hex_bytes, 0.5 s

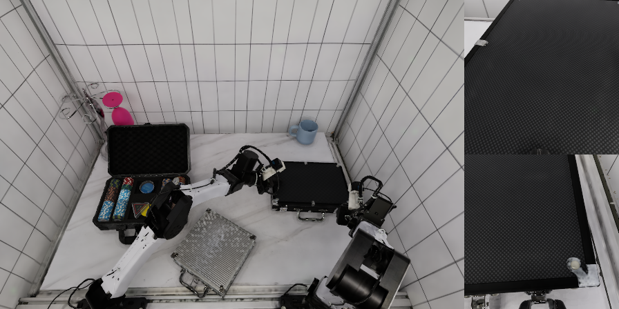R 400 803 429, 8 69 72, 99 1 -12, 16. L 179 806 552, 89 42 17, 17 4 -98, 0. Camera 881, 0 76 65, 100 1 0

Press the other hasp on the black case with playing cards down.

6A07F28428067F5800CFD800800800800800800FFF
